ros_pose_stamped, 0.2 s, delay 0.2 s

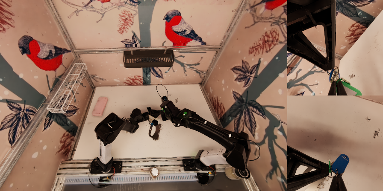R 298 -99 204, 68 11 -73, 27 -96 10, 2. L 310 -71 177, 27 -96 6, -43 -17 -89, 2. Camera -125 49 899, 63 0 -77, -2 -100 -2
right_pose: {position: {x: 0.2976, y: -0.0987, z: 0.2037}, orientation: {x: -0.918, y: -0.144, z: -0.370, w: 0.002}}
right_gripper: {position: 0.0016}
left_pose: {position: {x: 0.3105, y: -0.0706, z: 0.1768}, orientation: {x: 0.250, y: -0.639, z: 0.723, w: 0.074}}
left_gripper: {position: 0.0016}

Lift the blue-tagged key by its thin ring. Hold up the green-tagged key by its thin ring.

right_pose: {position: {x: 0.2992, y: -0.0987, z: 0.2022}, orientation: {x: -0.929, y: -0.139, z: -0.344, w: 0.007}}
right_gripper: {position: 0.0000}
left_pose: {position: {x: 0.3116, y: -0.0693, z: 0.1816}, orientation: {x: 0.187, y: -0.662, z: 0.725, w: 0.011}}
left_gripper: {position: 0.0000}
